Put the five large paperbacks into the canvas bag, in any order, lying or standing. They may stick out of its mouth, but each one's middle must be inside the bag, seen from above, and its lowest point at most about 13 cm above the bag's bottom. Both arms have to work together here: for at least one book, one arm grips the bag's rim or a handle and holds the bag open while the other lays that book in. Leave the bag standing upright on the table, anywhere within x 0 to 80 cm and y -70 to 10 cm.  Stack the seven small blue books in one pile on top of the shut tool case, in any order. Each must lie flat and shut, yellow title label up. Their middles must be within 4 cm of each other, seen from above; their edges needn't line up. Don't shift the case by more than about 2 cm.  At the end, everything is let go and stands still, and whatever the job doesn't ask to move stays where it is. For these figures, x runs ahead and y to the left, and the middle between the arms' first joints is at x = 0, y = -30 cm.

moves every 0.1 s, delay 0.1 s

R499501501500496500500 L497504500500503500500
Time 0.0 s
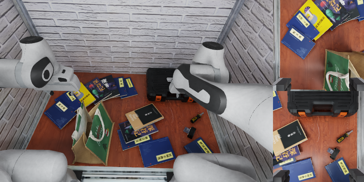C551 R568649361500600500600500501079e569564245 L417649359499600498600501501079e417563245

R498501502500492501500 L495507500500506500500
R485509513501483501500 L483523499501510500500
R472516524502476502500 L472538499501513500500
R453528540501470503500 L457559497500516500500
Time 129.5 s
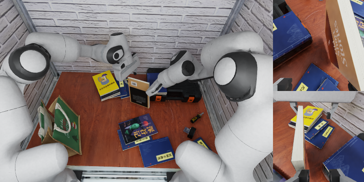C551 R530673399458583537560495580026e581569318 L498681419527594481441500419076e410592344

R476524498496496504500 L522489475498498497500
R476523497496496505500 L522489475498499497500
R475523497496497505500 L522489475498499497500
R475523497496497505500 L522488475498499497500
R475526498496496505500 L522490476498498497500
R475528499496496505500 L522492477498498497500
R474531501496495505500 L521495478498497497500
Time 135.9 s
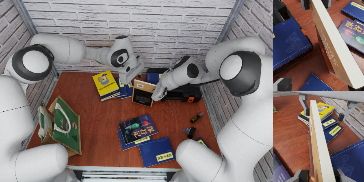C551 R534680397451582529541492591026e590575324 L506682414528594480443500418077e413593344

R503502490498498501500 L503500488502497501500
R503501491 L502500490502497501500
R503501492 L501500491502497501500
R503500493 L500499492502497501500
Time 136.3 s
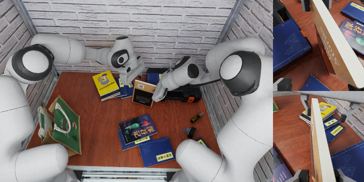C551 R534681396451582528539492592026e590576324 L507683413529594480443500418077e413593344

R503500493 L500499492502497501500
R503500493 L500499492502497501500
R503500494 L499499492501497501500
R502499495 L497499494
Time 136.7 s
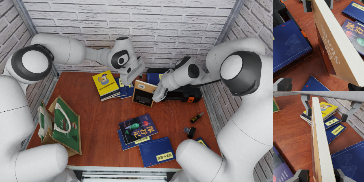C551 R534681395450582527539493592026e590576324 L508683412529594481444500417077e413592344

R500499497 L496500497
R499498499 L496500498
R498498500 L497500499
R498498500
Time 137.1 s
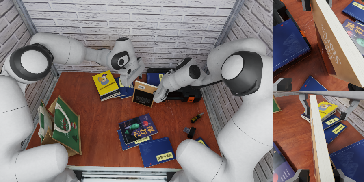C551 R535681394450582526539495592026e591576324 L507683411528594482445500416077e413590343

R499498500
R499498500 L500498501
L500498501
L500499501
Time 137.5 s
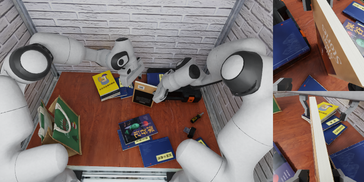C551 R534681394449582526539495592026e591576324 L507683411528594482446500416077e413590342

hold
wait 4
R499499501 L499501502
R497499501 L497503502
R495500502 L496504503
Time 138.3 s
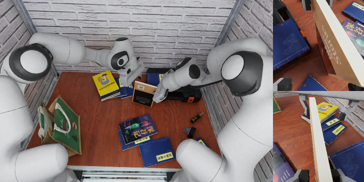C551 R534681394450582527539494592026e591576323 L506683411528594482446500416077e413590342

R494500502 L495505503
R493501502 L495505503
R492501503 L495506503
R491501503 L495505502
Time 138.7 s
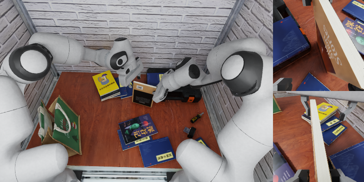C551 R534680394449582527539494592026e591575323 L505683412528594482446500416077e413590342

R490501504 L494505502
R492501504 L492502501
R494501504 L490499500499499499500
R496500504 L489496494498493498500
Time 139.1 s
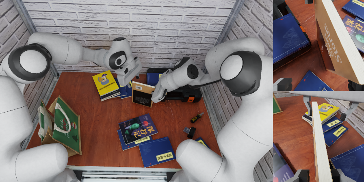C551 R532680394449582527538494592026e590575324 L502684413528594482446500416077e411590342

R497500504 L490493488497488497500
R498500504 L491490483497484497500
R499500504 L492489479497481498500
R501501502 L493489478496480499500
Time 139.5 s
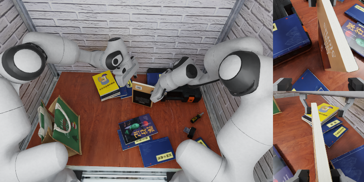C551 R531680395450582527539494592026e589576324 L500682412534592483455500411077e409588340

L494489477496480499500
R502501500 L504492479497485499492
L512494481498490500492
L514496485499494500500
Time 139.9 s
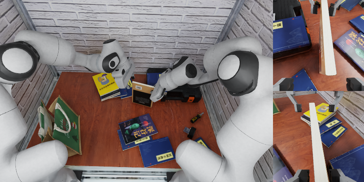C551 R531680396450582527540494592026e589576324 L499680407539591486471497404067e407583336

L517497489499496500496
L517498492500498500493
L516498493e511497499
L516498494500498501508e511498499
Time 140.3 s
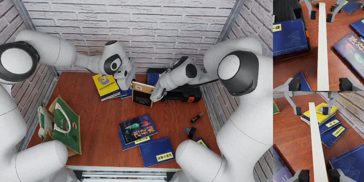C551 R531680396450582527540494592026e589576324 L502679404539591486473497404055e408582335

L513499495
L511499497500498501496
L511500498
L511500498
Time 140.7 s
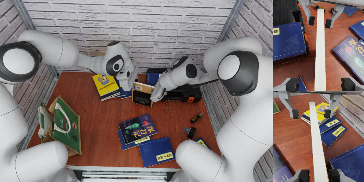C551 R531681396450582527539494592026e589576324 L505679402540591486473496404054e409582335

L510500499500498501505
L508500499
L506499500
L505499501
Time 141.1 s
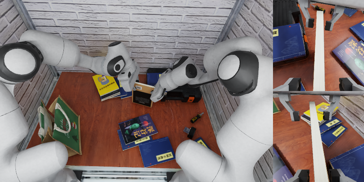C551 R531681396450582527539494592026e589576324 L507679402540591486473496404052e410582335

L504499502
L504499502
L504499501
L504499501
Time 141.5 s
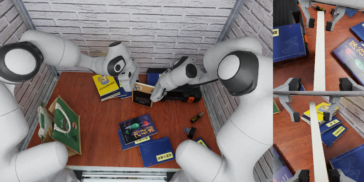C551 R531681396450582527539494592026e588576324 L507679402540591486474496403052e410582335

L502499501
hold
hold
hold
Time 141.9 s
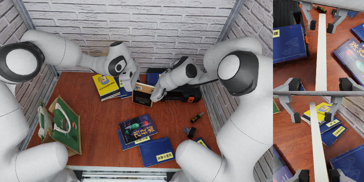C551 R531681396450582527539494592026e588576324 L508679402539591486475496403052e411582335

hold
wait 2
L497502500502503499478
L494505500504505497478
L494505500504505497460
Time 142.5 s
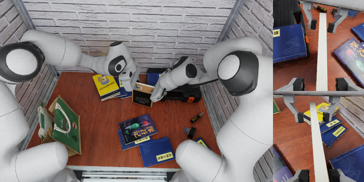C551 R531680395450582527539494592026e588576324 L508679402539591487475497403032e411582335

L494505499503504497479
L495505498502503498488
L496505497501502498488
L496505497501502498489
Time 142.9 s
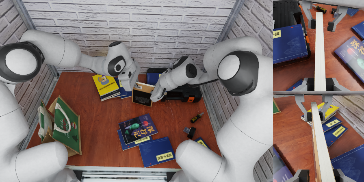C551 R531680396450582527539494592026e588576324 L508679403540591488473499404012e411581335

L496505497501502498490
L497505497
R504498498 L497505498
R507495497 L498505499
R514491495 L498505499
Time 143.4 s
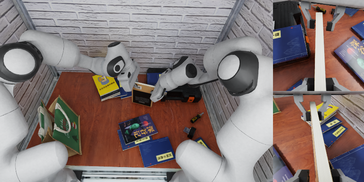C551 R531680395450582527539494592026e589576324 L507679402541590488473500404012e410581335

R519488494 L498505499
R519488494 L498505499
R518489494 L498505499
R515490493 L498505499
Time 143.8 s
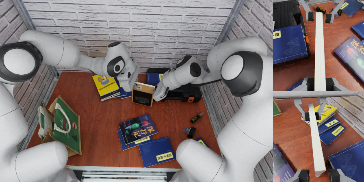C551 R534678395449582526540496592026e590575323 L507679402541590488473500404012e410581335

R513492492502499498500 L498505499
R512493491502498498500 L498505499
R511494491502498498500 L498505499
R511494491 L498505499
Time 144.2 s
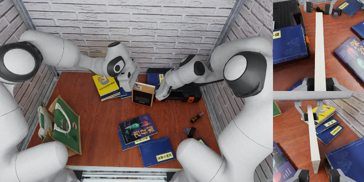C551 R538676395449582526540496591026e591574321 L507679402541590488473500404012e410581335

R511494491 L498505499
R509495491 L498505499
R507497492 L498505499
R504498493 L498505499
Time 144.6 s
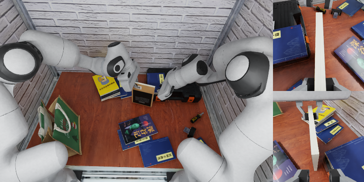C551 R540674394449582526540496592026e592573320 L507679402541590488473500404012e410581335

R503499493 L498505499
R502499493 L498505499
R503499494 L498505499
R503499495 L498505499
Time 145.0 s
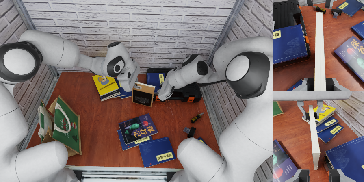C551 R540674393449582526539495592026e592573319 L507679402541590488473500404012e410581335

R502498497 L498505499
L498505499
L498505499
L498505499
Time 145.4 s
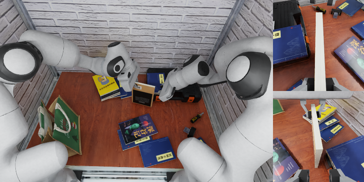C551 R541674392450582526538494592026e591572317 L507679402541590488473500404012e410581335

R499501502 L498505499
R499502502 L498505499
R499502502 L498505499
R499502501 L498505499
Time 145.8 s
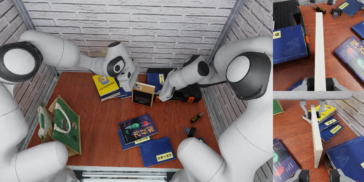C551 R541673392450582527539494592026e591571317 L507679402541590488473500404012e410581335

L498505499
L498505499
L498505499
L498505499
L498505499
R498500501e502501501 L498505499
R496498503501501502500e503501500 L498505499
R493495504502502503500e504500498 L498505499
R490491506503504505500e506499496 L498505499
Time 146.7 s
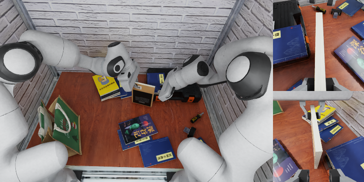C551 R540673393450582528539493592026e591571317 L507679402541590488473500404012e410581335

R488488507504505506500e507498493 L498505499
R486485509505507506500e508497490 L498505499
R485482510506508506500e508496488 L498505499
R485479511506509506500e508495485 L498505499
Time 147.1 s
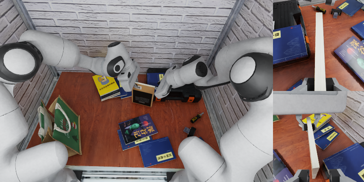C551 R536669396447577535545491589026e592571315 L507679402541590488473500404012e410581335

R486476512506510506500e508494483 L498505499
R488475512506512505500e507493481 L498505499
R491474512506513504500e506492478 L498505499
R494476511505514502500e504491476 L498505499
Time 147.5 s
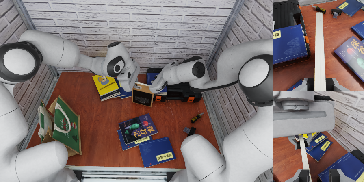C551 R530661401446570547556488582026e595569311 L507679402541590488473500404012e410581335

R499479508503515500500e502490475 L498505499
R502482506501515499500e499489473 L498505499
R505485505500516498500e496488472 L498505499
R509490502498517496500e493488470 L498505499
